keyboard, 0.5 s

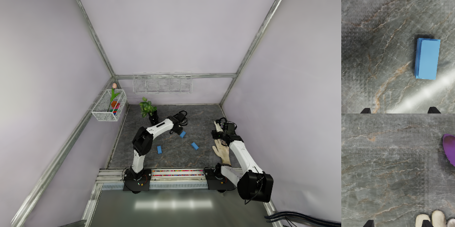R 369 760 408, -6 78 62, 100 0 10, 47. L 56 797 448, 16 95 25, 83 1 -56, 54. Camera 900, 0 78 63, 100 0 0

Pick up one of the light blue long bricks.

L> d31 f25 w3 k2 e3 j2 x1
